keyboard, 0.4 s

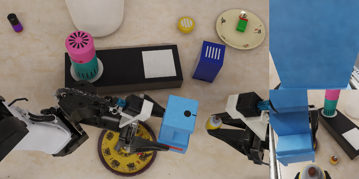R 170 535 168, -83 47 30, 36 3 93, 27. L 75 578 168, 97 -1 -25, -25 -1 -97, 64. Camera 745, 2 91 42, 100 -2 0

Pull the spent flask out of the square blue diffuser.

R> d33 f32 w30 i1 e8 x27 L> a9 r1 s3 x41
